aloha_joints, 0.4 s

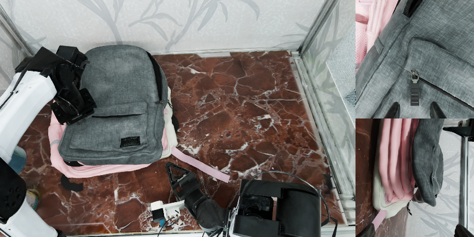R joints 72 109 14 87 37 -86, 199 -6 100, 81 57 -13, 10 8 99, 84. L joints -11 106 94 -74 -6 -43, 357 256 158, 9 9 -99, 53 -85 -3, 31. Camera -7 -26 789, 48 0 -87, -4 -100 -2
[-0.185, 1.845, 1.648, -1.293, -0.107, -0.746, 0.33, 1.263, 1.898, 0.242, 1.510, 0.639, -1.492, 0.91]

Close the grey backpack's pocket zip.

[-0.188, 1.809, 1.569, -1.206, -0.113, -0.750, 0.32, 1.263, 1.898, 0.242, 1.510, 0.639, -1.492, 0.91]
